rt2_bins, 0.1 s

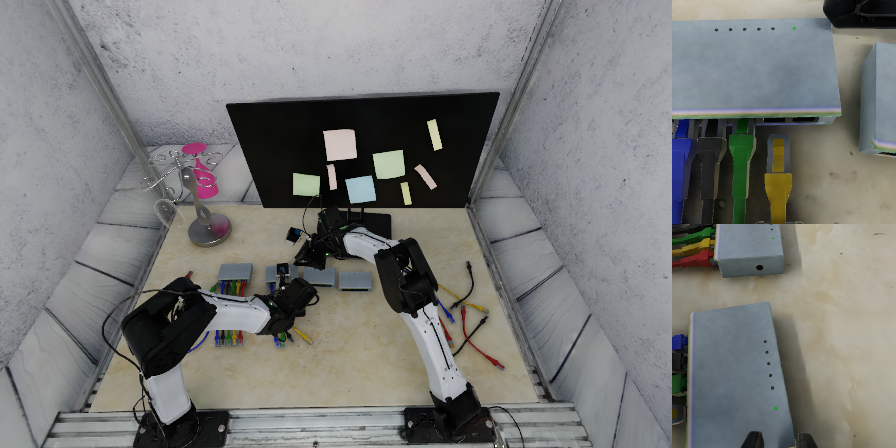R 445 67 53, 6 78 -62, 100 -8 -1, 14. L 332 93 24, 71 7 -70, 10 -100 0, 6. Camera -146 -47 877, 67 -1 -74, -1 -100 -1

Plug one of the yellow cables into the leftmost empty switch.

0 128 128 128 128 128 128 214 128 128 128 128 128 128 255
